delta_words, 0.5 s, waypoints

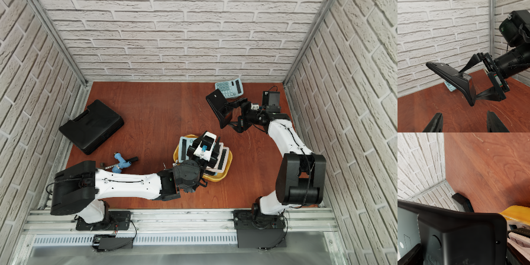R 136 713 506, -76 47 44, 17 81 -56, 81. L 55 633 350, 42 0 91, 90 11 -42, 44. Camera 911, 2 86 50, 100 -2 0

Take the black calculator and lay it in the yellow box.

R left 16 up 52 near 26 tipaway 2 cw 1 tipleft 15 close 20 L right 20 down 18 away 22 tipnear 6 ccw 2 tipright 12 open 1
